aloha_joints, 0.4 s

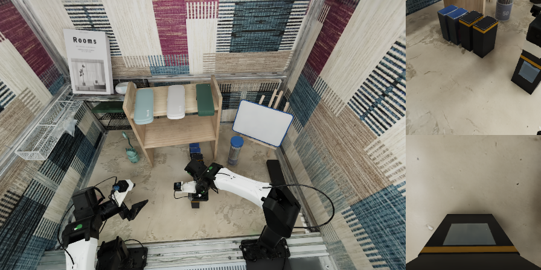R joints 50 97 73 -50 -10 -38, 216 -10 104, 2 32 -95, 100 -4 1, 23. L joints 18 34 36 -49 55 42, 195 218 211, 61 -67 -43, -75 -67 -1, 92. Camera -83 -31 900, 64 -4 -77, -6 -100 0
[0.309, 0.589, 0.636, -0.856, 0.967, 0.739, 0.99, 0.877, 1.689, 1.272, -0.880, -0.183, -0.655, 0.25]

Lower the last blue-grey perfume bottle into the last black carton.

[0.309, 0.589, 0.636, -0.856, 0.967, 0.739, 1.00, 0.877, 1.688, 1.272, -0.880, -0.184, -0.655, 0.39]
